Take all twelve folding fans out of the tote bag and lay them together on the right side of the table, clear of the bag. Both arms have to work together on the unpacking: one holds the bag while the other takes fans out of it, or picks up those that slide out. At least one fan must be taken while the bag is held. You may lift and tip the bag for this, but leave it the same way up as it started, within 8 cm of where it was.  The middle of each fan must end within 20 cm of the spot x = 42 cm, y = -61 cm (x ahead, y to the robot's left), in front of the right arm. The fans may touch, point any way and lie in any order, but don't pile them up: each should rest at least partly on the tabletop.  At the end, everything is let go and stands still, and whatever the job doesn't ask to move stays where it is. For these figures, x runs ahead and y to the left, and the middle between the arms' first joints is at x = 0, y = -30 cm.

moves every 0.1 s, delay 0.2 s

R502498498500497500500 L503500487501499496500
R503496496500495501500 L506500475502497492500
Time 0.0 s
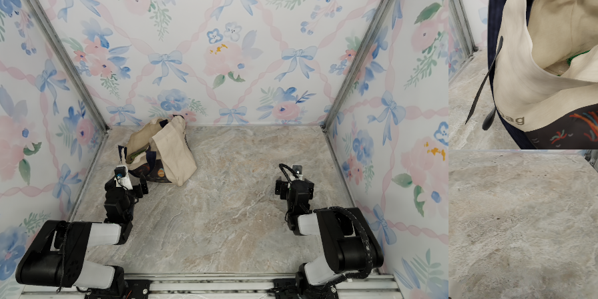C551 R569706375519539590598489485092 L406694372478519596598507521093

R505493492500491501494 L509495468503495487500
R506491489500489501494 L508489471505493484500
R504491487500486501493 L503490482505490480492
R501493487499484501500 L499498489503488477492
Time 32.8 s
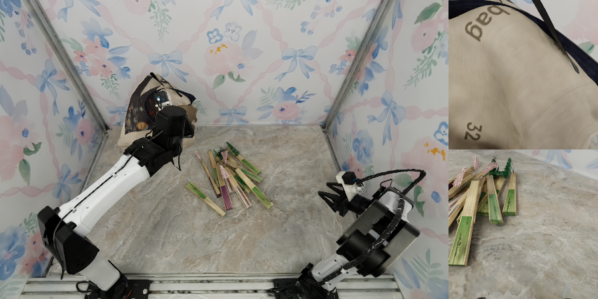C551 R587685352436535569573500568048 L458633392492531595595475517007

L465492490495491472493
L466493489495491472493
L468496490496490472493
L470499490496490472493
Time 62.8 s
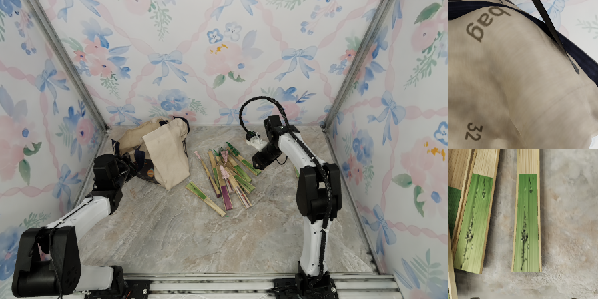C551 R536703393477595523573501569057 L405680387489533594452416524007

R501503500
R501503500
R501503500
R501503500
R501503500
R501503500
R501503500
R501503500
R501503500
R494514507499500500494
R487526514499501500494
R482535519
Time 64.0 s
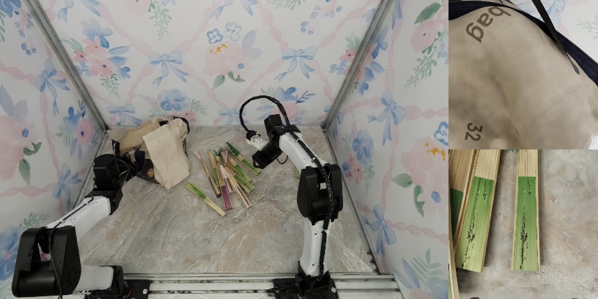C551 R536701393476594524573501569055 L405680387489533594452416524007

R482540518
R487534516
R492526515
R496520512
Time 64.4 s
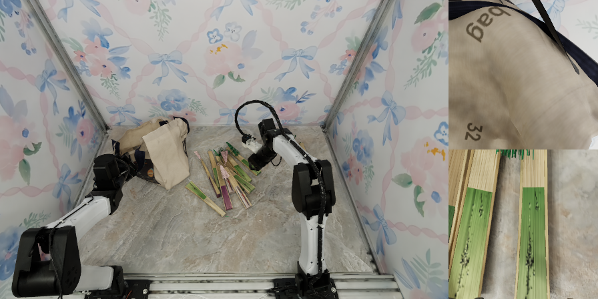C551 R532711395476595521573503568051 L405680387489533594452416524007

R497523507
R498525503
R498526501
R498525500
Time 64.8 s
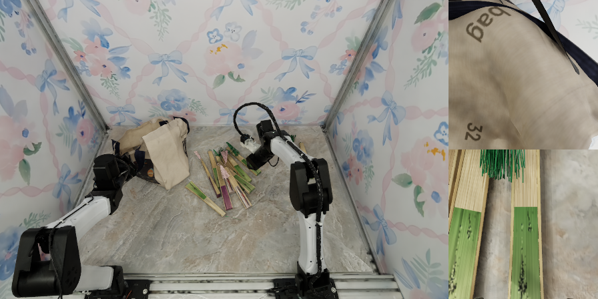C551 R531714399475594524573502568051 L405680387489533594452416524007

R499523500
R499522500
R498523501
R499521500
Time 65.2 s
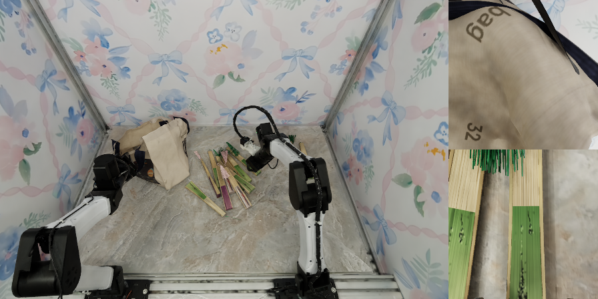C551 R531717399475594524573502568051 L405680387489533594452416524007

R499519500
R499516499
R499514500
R499514499
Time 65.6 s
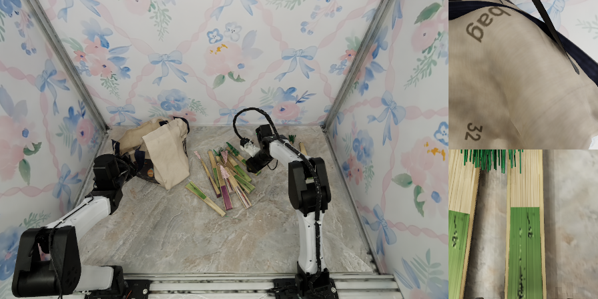C551 R530719399475594525573502568051 L405680387489533594452416524007

R499514499
R499512498
R499507499
hold
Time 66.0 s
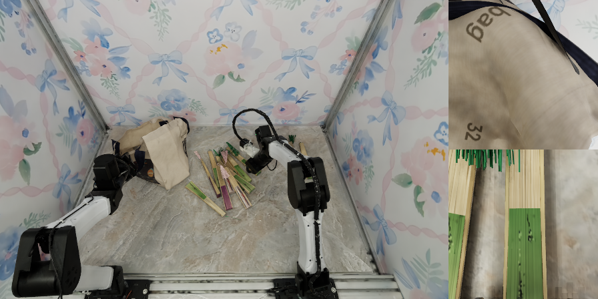C551 R530722399476594524573502568051 L405680387489533594452416524007

hold
hold
hold
R500500500500500500460
R500500500500500500460
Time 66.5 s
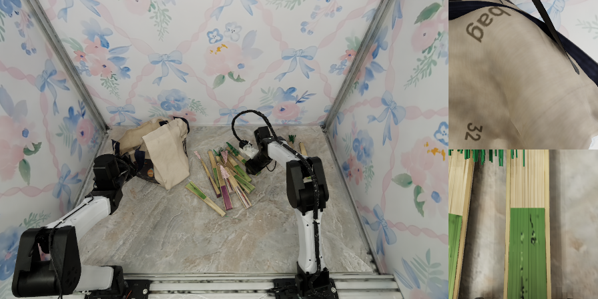C551 R530723399477594523573501568051 L405680387489533594452416524007

R500500500500500500469
R500500500500500500471
R500500500500500500471
R500500500500500500471
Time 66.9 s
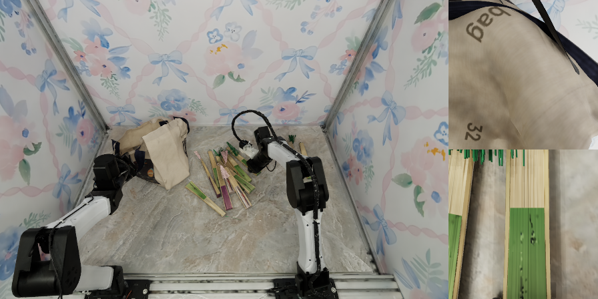C551 R530723399477595523573501568029 L405680387489533594452416524007

R502479500
R504458500
R514455499500506500490
R524458500502512500490
R537469495502519500490
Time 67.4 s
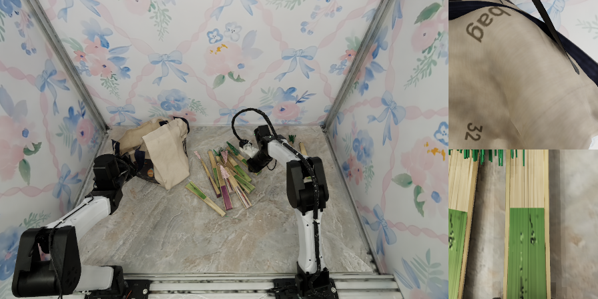C551 R530720399477595522573502568029 L405680387489533594452416524007

R548475494502524500490
R552479496503527500490
R551480500505527500490
R548479502506527500490
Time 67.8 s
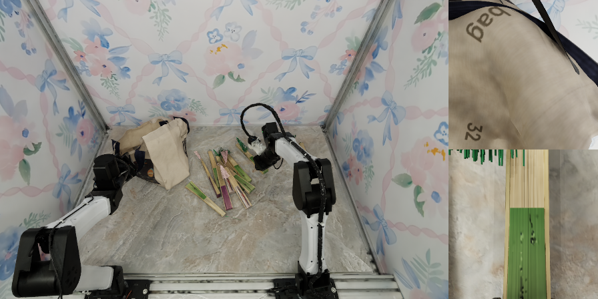C551 R540716396482596523584503555029 L405680387489533594452416524007

R548478503507526500490
R546478504507527500490
R544479504507528500490
R539483504507526499490
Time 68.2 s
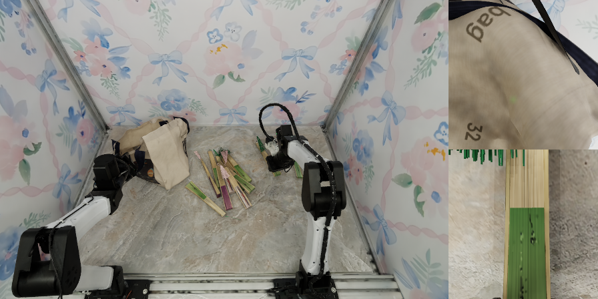C551 R555717395489596525595502531029 L405680387489533594452416524007

R535487503507523499490
R525486504507516499490
R519489505507510499490
R515491506507505499490
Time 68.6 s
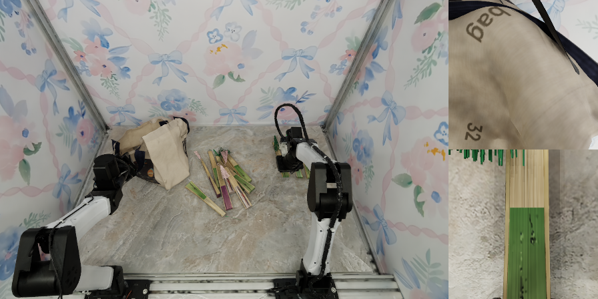C551 R565718394496596527600502508029 L405680387489533594452416524007

R513494506507503499490
R513495506506502499490
R512494506506502499490
R509495505505501499490
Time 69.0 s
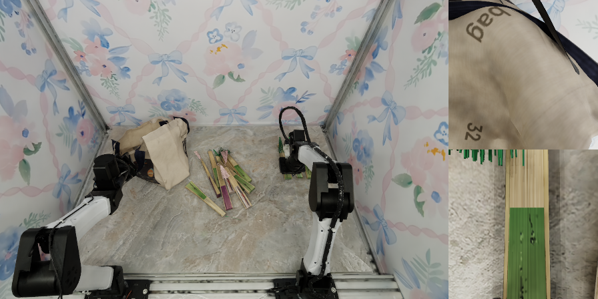C551 R568721394498596529600502503029 L405680387489533594452416524007

R507497504504501500490
R506498504504501500490
R506501503503501500490
R506501502
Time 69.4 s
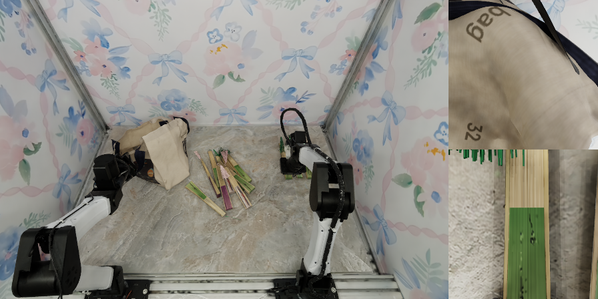C551 R569722395498595531600501502029 L405680387489533594452416524007

R506499501
R506499501
R507498501
R506498501
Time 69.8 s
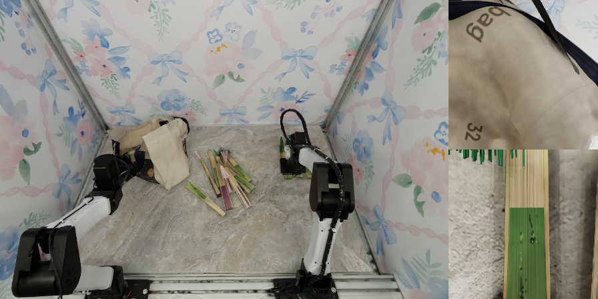C551 R569723395498595532600501502029 L405680387489533594452416524007

R506498501
R505498500
R503498500
hold
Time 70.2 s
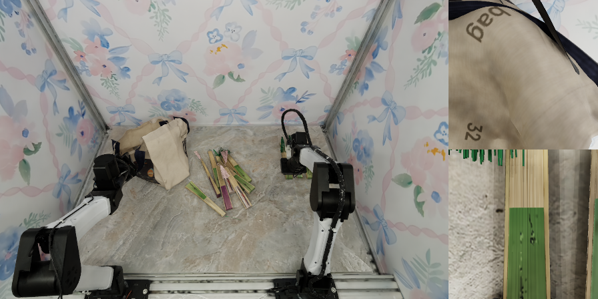C551 R570723395499595533600501501029 L405680387489533594452416524007

hold
R501499500500499499514
R501498500500499499512
R500479499500499499511
R499460499
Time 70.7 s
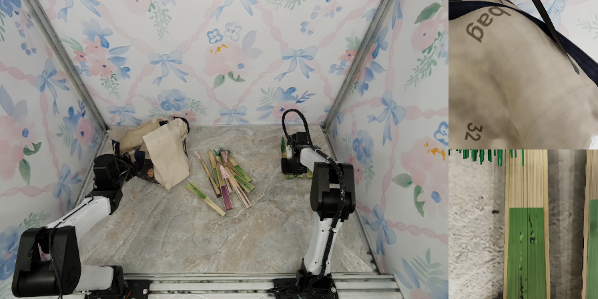C551 R571723396499594533600501501035 L405680387489533594452416524007

R487448489501497500500
R475439482503494500500
R466450473502491500505
R458470467500489500505
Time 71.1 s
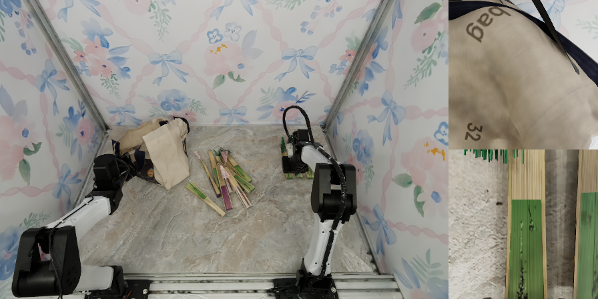C551 R570716394499595532600501501041 L405680387489533594452416524007

R460489464497489500500
R463496464496490500500
R464491468498490500500
R464486471501491500500
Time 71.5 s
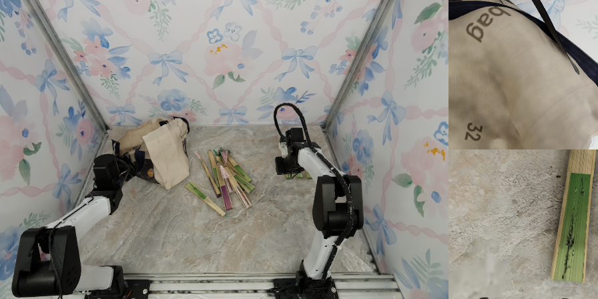C551 R559707385495594533599501512045 L405680387489533594452416524007

R463484471501491500505
R463486471501491500505
R465487472501492500500
R466489470500493500500
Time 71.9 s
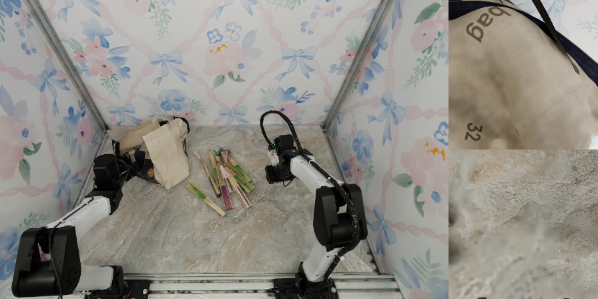C551 R548706375491595531597501523049 L405680387489533594452416524007

R467488469500493500500
R468488469500493500500
R470489471500494500505
R475491475500496500505
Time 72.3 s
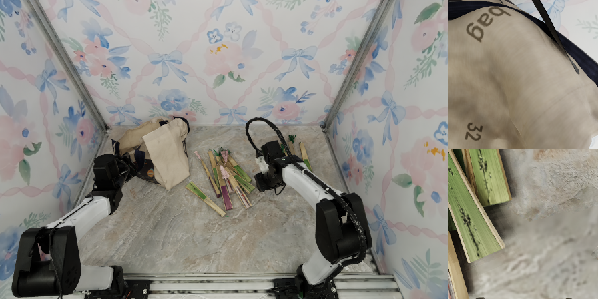C551 R536704366488594530594501534050 L405680387489533594452416524007

R480492479500497500500
R488493485
R490493487500500499500
R491493488500500499500
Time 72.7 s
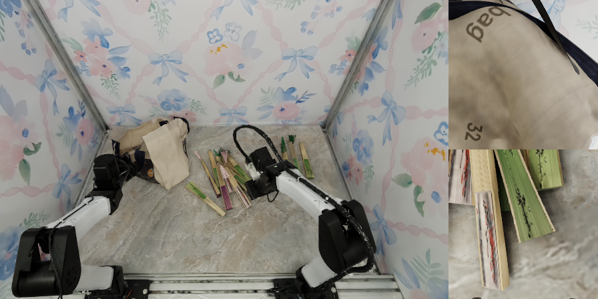C551 R528703359485594529591501541054 L405680387489533594452416524007

R490493487500499499500
R491493488
R493493489500499500500
R493493490
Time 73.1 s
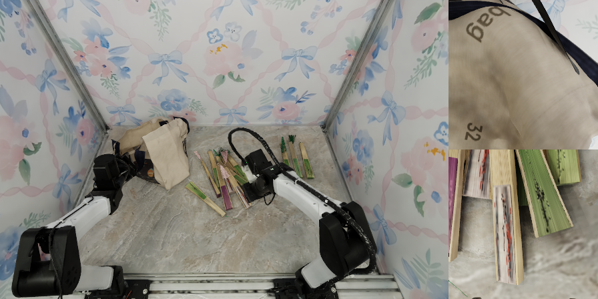C551 R525702356485595529590501543054 L405680387489533594452416524007

R493493490
R493493490500499500500
R496493492
R498494494
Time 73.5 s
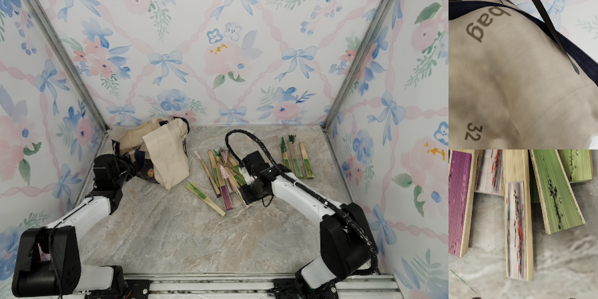C551 R523702354485595528590501545054 L405680387489533594452416524007

R499494495
R499494495
R499494495
R499494495
R499495496
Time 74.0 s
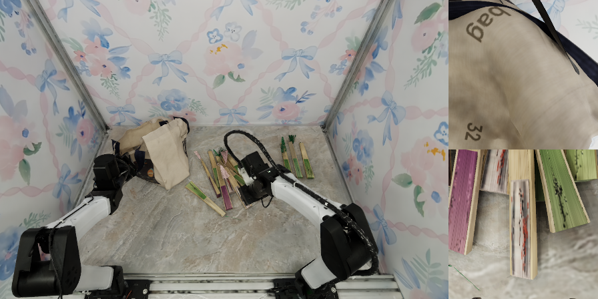C551 R523702354484595528589501545054 L405680387489533594452416524007

R500497498
hold
hold
hold
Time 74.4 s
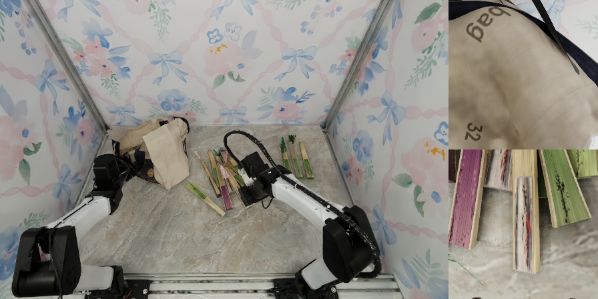C551 R522701352485595528589501545054 L405680387489533594452416524007

R499499501
hold
R499499501
R499499501
R499499501
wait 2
R494510506504500493500
R489521510508499486500
R488532514509499483493
R494537516509500483493
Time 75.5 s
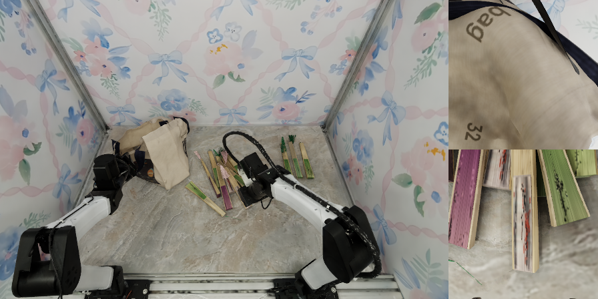C551 R521701352487595530589497546054 L405680387489533594452416524007

R502529515507502488500
R506525512506503492500
R506522510504502496500
R505525507502502497500
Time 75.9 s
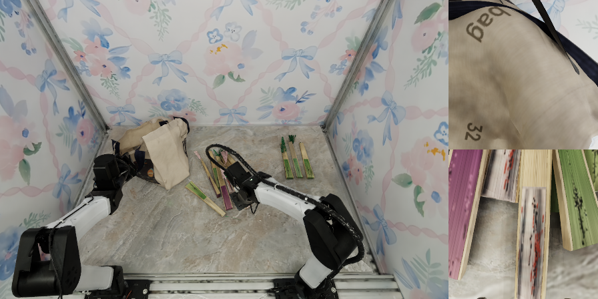C551 R518710355500593536586482547048 L405680387489533594452416524007

R505524505
R505522505
R505519504
R506519503
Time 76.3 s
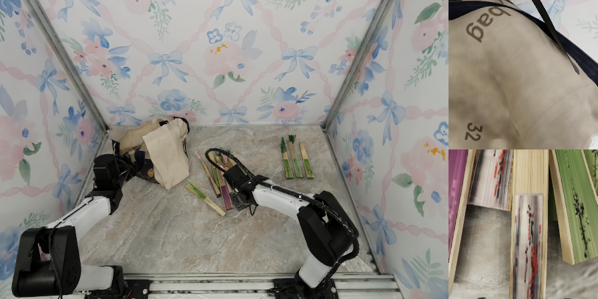C551 R518714356502592539586479546048 L405680387489533594452416524007

R506520502
R507520502
R507517503
R507514502
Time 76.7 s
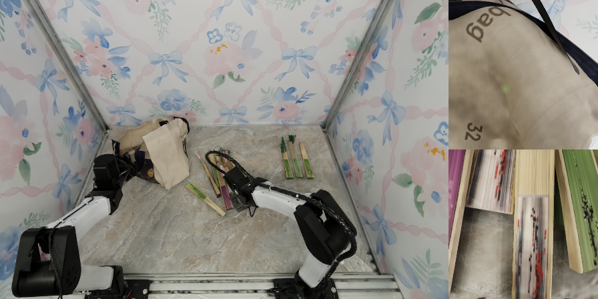C551 R518717357501592539586479546048 L405680387489533594452416524007

R507512502
R507512501
R507512500
R507512500498500498500
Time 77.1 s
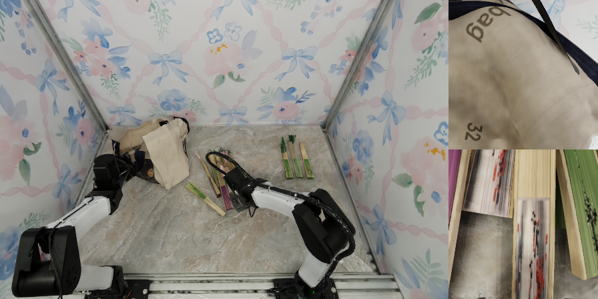C551 R518718357501592540587479545048 L405680387489533594452416524007

R507510499
R504506500
hold
hold
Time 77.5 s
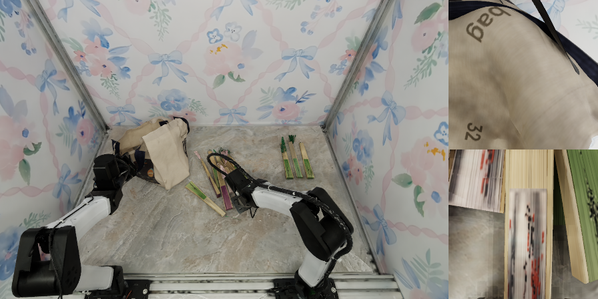C551 R520721357503592538587479545048 L405680387489533594452416524007

hold
hold
hold
R500500499500500500460
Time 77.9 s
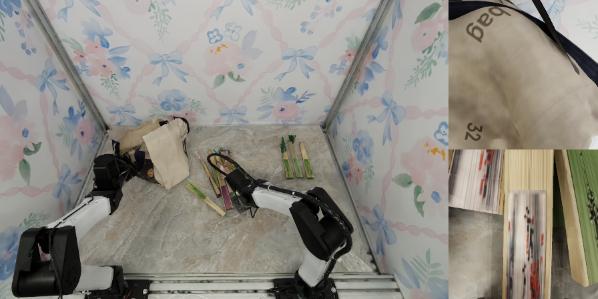C551 R520721357503592539586478546048 L405680387489533594452416524007

R500500499500500500460
R500500499500500500472
R500499499500500500472
R500500499500500500472
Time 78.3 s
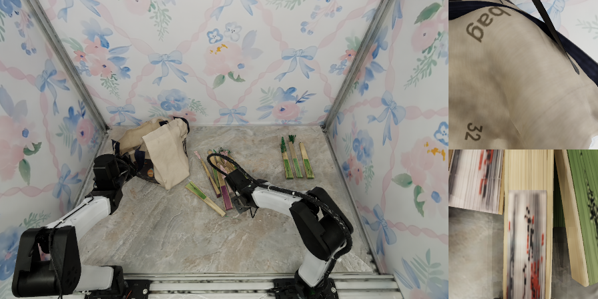C551 R520721357503592539586478546028 L405680387489533594452416524007

hold
R500479500
R501458500
R508450507500503501490
R513448515501505503490
R525466522499509505490
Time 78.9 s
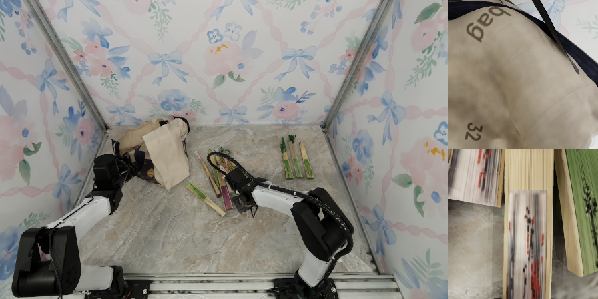C551 R521717357504593537586478546028 L405680387489533594452416524007

R531483523497510505490
R531493523496510506490
R527496526496509507490
R524498528497508508490
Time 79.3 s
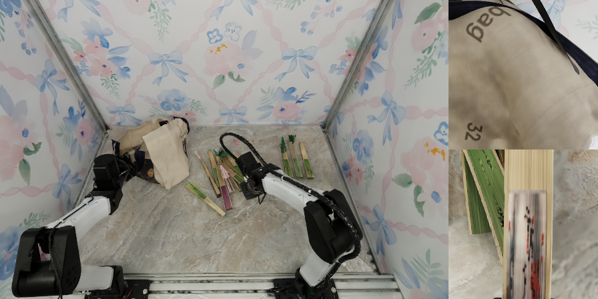C551 R530708365505593537592481535028 L405680387489533594452416524007

R523497529497508508490
R524497530498508508490
R524496531498509508490
R524497530498509508490
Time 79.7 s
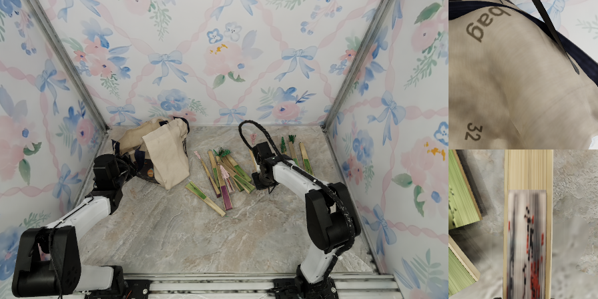C551 R541710373505594533596487524028 L405680387489533594452416524007

R524497529498509508490
R524498529498510508490
R522504527498509508490
R518509523498507507490
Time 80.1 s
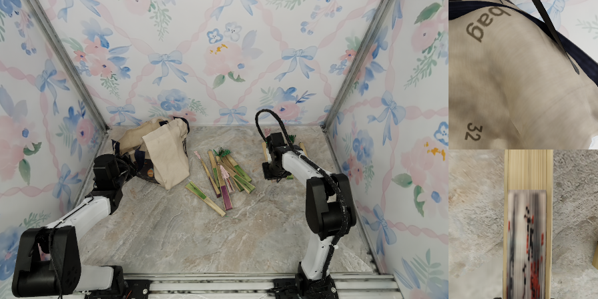C551 R551711383504595530599493512028 L405680387489533594452416524007

R513512517498506506490
R508510515499504505490
R503503514501503505490
R500501513502502504490
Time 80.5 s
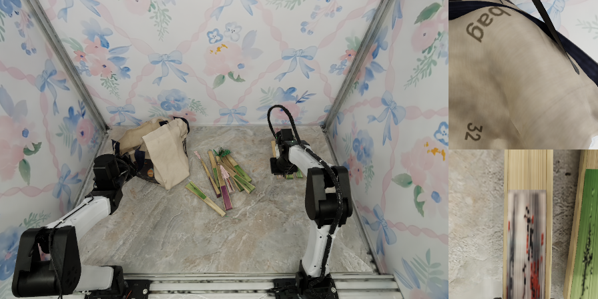C551 R559716389503596526600496503028 L405680387489533594452416524007

R498501511503501504490
R497503511503501503490
R497504510503501503490
R498506508502501503490
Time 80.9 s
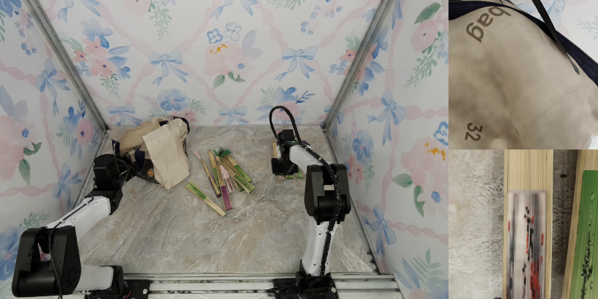C551 R560718390502597525600498502028 L405680387489533594452416524007

R498508506502501503490
R498510504501501503490
R498508503
R498504504
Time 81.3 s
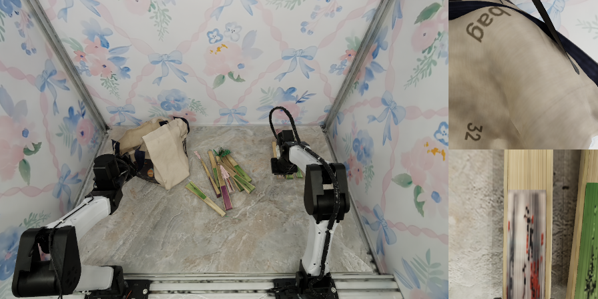C551 R560720392501596527600498502028 L405680387489533594452416524007

R498501504
R499501503
R499501503
R498501503
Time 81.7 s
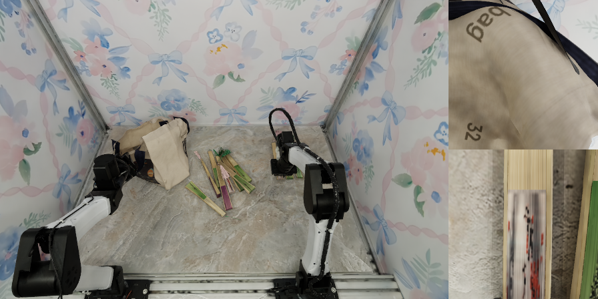C551 R560721392501596527600498502028 L405680387489533594452416524007

R498501502
R498500502
R499499502
R499499502
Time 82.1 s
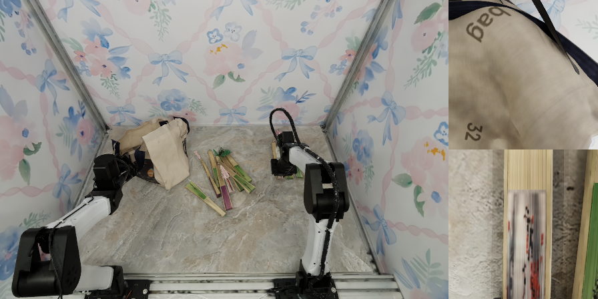C551 R560722392500596527600500502028 L405680387489533594452416524007

R500499502
R500498502
R500498502
R500499502
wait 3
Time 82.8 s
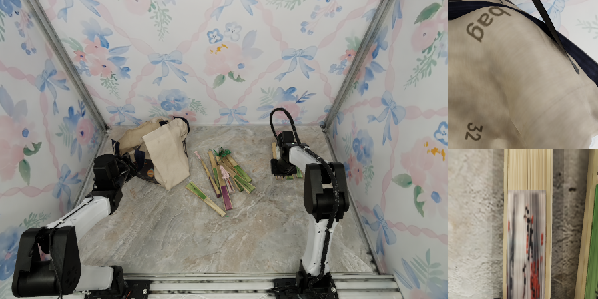C551 R559722392499596527600501501028 L405680387489533594452416524007

hold
R500499500501500500514
R500498500501500500512
R500479499500500499511
R499460498
R485450488500498500500
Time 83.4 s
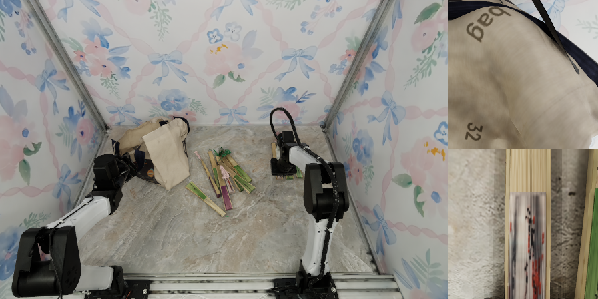C551 R559721393499596528600501501040 L405680387489533594452416524007

R472448475501497500500
R463461463500496500505
R458475460499495499505
R463490460498496499500
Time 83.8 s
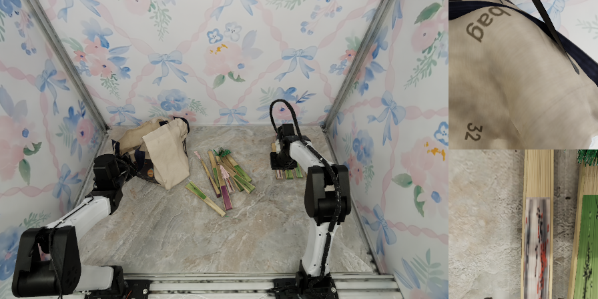C551 R555709392498595530600502503041 L405680387489533594452416524007

R468496461497497498500
R470494463499498498500
R469490467501498498500
R468488467502498498506
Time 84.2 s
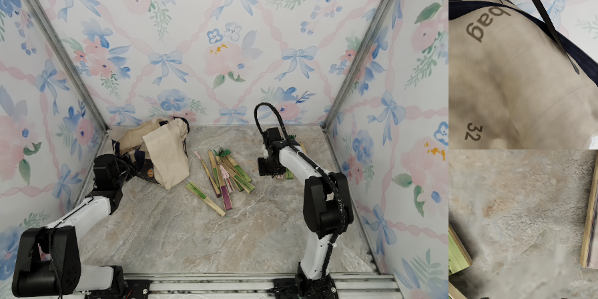C551 R541706382495596528600503509044 L405680387489533594452416524007

R469489468502498498506
R470490468502498498500
R471491468502498498500
R472491468502499498500
